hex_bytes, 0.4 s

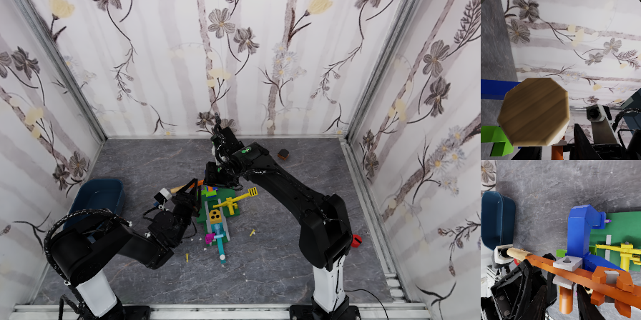R -98 694 479, -53 82 21, 84 50 20, 27. L -148 716 485, 30 -9 95, -17 -98 -4, 28. Camera 903, 0 77 64, 100 0 0

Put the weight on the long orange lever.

84685358C7BF832800B1F7CA86559C80E8117D6AD9
